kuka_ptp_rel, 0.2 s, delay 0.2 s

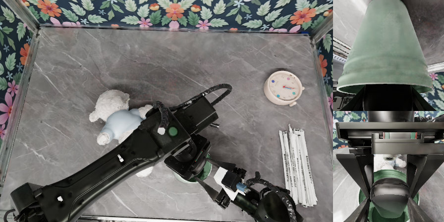R joints 37 34 11 8 -19 -5, 188 -97 168, 53 80 -27, 84 -55 0, 55. L joints -52 115 105 -69 28 -111, 205 -75 161, -27 -41 -87, 83 -56 1, 61. Camera 156 0 762, 31 2 -95, 4 -100 -1

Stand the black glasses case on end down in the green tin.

R: GRIP(54.7)
L: PTP_REL {A1 0.03, A2 0.15, A3 0.25, A4 -0.34, A5 0.14, A6 0.15}
L: GRIP(76.3)
